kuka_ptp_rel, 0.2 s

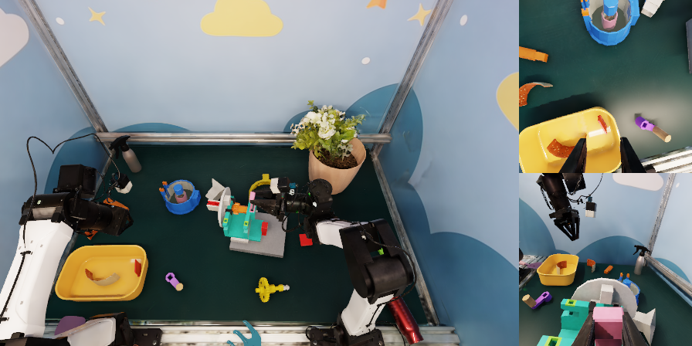R joints 16 99 44 62 -67 -2, 337 -54 227, 13 99 4, 98 -14 14, 25. L joints 6 68 74 -72 10 18, 259 306 229, 41 -11 -91, -25 -97 1, 32. Camera -117 -63 898, 63 0 -77, 0 -100 0

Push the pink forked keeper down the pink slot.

R: PTP_REL {A1 0.17, A2 -1.86, A3 1.15, A4 -3.58, A5 -0.01, A6 0.11}
R: GRIP(0.0)
L: GRIP(32.1)
